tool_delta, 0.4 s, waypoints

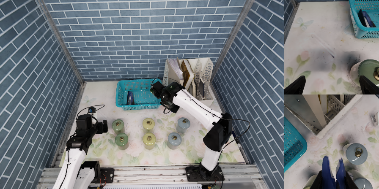R 171 672 453, 33 87 37, 76 -2 -65, 31. L -281 734 381, -1 66 75, 100 -1 2, 89. Camera 883, -1 78 63, 100 2 0

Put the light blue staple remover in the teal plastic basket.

R493346556530501448474 L500500500500500500501
